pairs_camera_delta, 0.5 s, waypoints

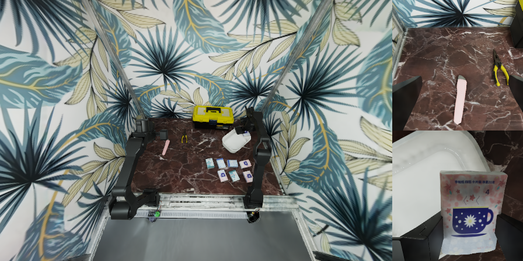R 410 17 965, 12 46 88, 97 -23 -2, 43. L -259 12 755, 3 -21 98, 100 1 -2, 86. Camera 891, 1 -61 -79

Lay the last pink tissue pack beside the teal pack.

R: position x=-170 y=+58 z=-28 rotation rx=-2.3 ry=-2.4 rz=+0.9 grip=-1 | L: position x=+0 y=+0 z=+0 rotation rx=+0.1 ry=+0.0 rz=-0.1
